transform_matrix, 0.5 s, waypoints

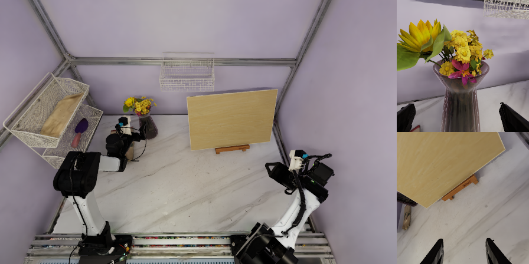R 245 -376 212, 77 29 -57, -14 -80 -59, 49. L 516 243 188, 97 -25 4, -25 -97 -1, 93. Camera -120 -61 902, 63 -1 -78, -1 -100 1
right matrix: 0.624 -0.140 0.769 0.245 -0.531 -0.798 0.286 -0.376 0.573 -0.587 -0.572 0.212; gripper: 0.049
left matrix: -0.038 -0.253 0.967 0.516 0.002 -0.968 -0.253 0.243 0.999 -0.007 0.037 0.188; gripper: 0.093

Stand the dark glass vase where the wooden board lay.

right matrix: 0.622 -0.143 0.770 0.245 -0.533 -0.797 0.283 -0.377 0.573 -0.587 -0.572 0.212; gripper: 0.050
left matrix: 0.027 -0.262 0.965 0.563 -0.001 -0.965 -0.262 0.229 1.000 0.006 -0.026 0.166
